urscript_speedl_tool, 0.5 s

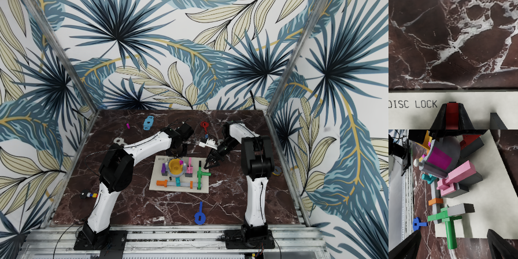R 75 816 429, -68 63 -37, 19 64 74, 84. L -74 842 497, 1 97 26, 100 0 -5, 13. Camera 890, 1 79 62, 100 -1 0

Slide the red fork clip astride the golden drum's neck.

speedl(in_tool([0.046, 0.015, -0.057, -0.36, -0.16, 0.18]), a=5) # right
rq_move(40) # right
speedl(in_tool([-0.001, 0.003, -0.003, 0.00, -0.01, 0.01]), a=5) # left
rq_move(149) # left
